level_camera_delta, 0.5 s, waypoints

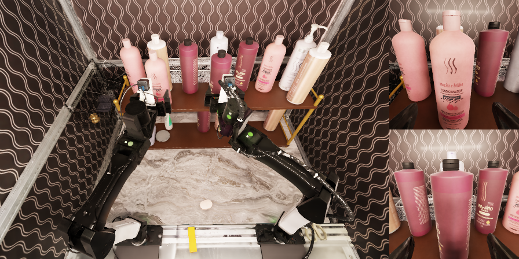R 95 419 531, -3 -10 99, 100 2 3, 92. L -157 431 524, 6 -4 100, 100 -1 -6, 91. Camera 907, -1 78 63, 100 2 0

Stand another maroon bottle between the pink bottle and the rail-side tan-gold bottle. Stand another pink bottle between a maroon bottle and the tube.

R495508504498500497501 L498503505498499501501
